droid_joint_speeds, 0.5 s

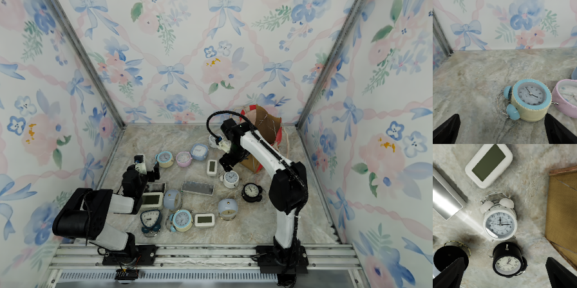R joints 28 112 106 -78 0 -16, 346 -120 159, 8 5 -100, 69 -73 2, 91. L joints -3 89 16 58 -4 2, 376 298 105, 96 3 -27, 2 -100 -4, 92. Camera -120 -42 884, 63 0 -78, 0 -100 0

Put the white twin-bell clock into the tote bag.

[0.00, 0.09, -0.15, 0.15, 0.01, 0.01, 0.00, 0.00, 0.00, 0.00, 0.00, 0.00, 0.00, 0.00]
